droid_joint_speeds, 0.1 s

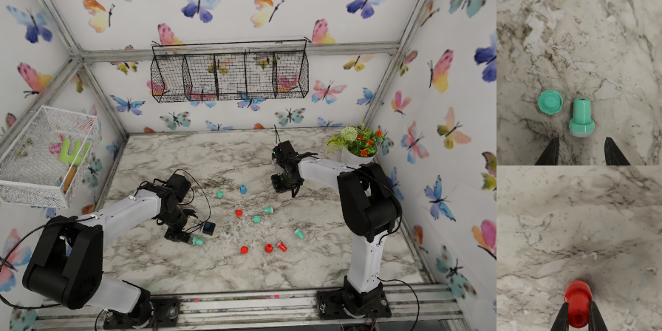R joints 23 113 76 -34 3 5, 397 -145 37, 31 9 -95, 28 -96 0, 16. L joints -21 88 50 -52 15 84, 208 180 53, -8 -24 -97, -96 27 1, 42. Camera -101 -6 808, 62 -1 -78, -4 -100 -1

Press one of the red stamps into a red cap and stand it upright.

[0.00, 0.00, 0.00, 0.00, 0.00, 0.00, 1.00, 0.00, 0.00, 0.00, 0.00, 0.00, 0.00, 0.56]
